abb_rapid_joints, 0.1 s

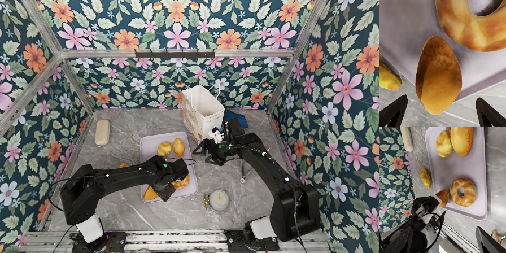R joints 16 81 66 -47 -43 32, 283 -107 199, 13 74 -66, -3 -66 -75, 80. L joints -57 101 70 -64 -16 -19, 200 86 72, 19 23 -95, -60 -74 -30, 88. Camera -124 -52 893, 63 -1 -77, -1 -100 0
T_ROB_R: MoveAbsJ [15.9,81.4,65.8,-46.6,-43.4,31.6], vmax, fine, tool0;
T_ROB_R: g_MoveTo 80.2;
T_ROB_L: MoveAbsJ [-56.8,101.3,70.0,-63.7,-16.1,-18.9], vmax, fine, tool0;
T_ROB_L: g_MoveTo 87.9;

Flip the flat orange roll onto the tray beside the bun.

T_ROB_R: MoveAbsJ [15.1,79.9,64.1,-48.9,-48.7,28.3], vmax, fine, tool0;
T_ROB_R: g_MoveTo 80.5;
T_ROB_L: MoveAbsJ [-55.6,102.5,68.1,-58.7,-17.6,-15.7], vmax, fine, tool0;
T_ROB_L: g_MoveTo 87.7;
